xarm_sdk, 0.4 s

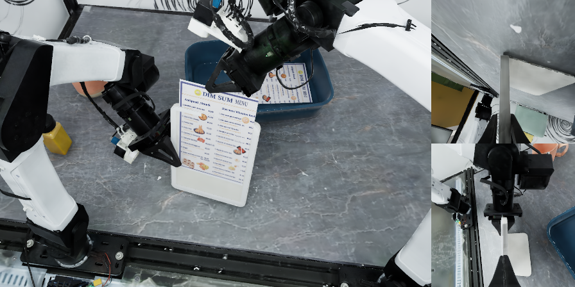R 242 63 267, -9 71 -69, 93 -19 -32, 0. L 195 134 84, -36 -62 -69, 93 -18 -33, 13. Camera -141 9 708, 52 7 -85, 13 -99 0
right.set_servo_cartesian([241.6, 62.5, 267.3, -155.4, -40.2, 61.8])
right.set_gripper_position(3)
left.set_servo_cartesian([194.7, 134.3, 84.0, -154.7, 40.1, 96.1])
left.set_gripper_position(125)

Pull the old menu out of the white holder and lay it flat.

right.set_servo_cartesian([241.9, 65.5, 266.3, -154.0, -40.2, 61.4])
right.set_gripper_position(0)
left.set_servo_cartesian([194.9, 134.0, 84.1, -154.4, 40.1, 96.5])
left.set_gripper_position(0)
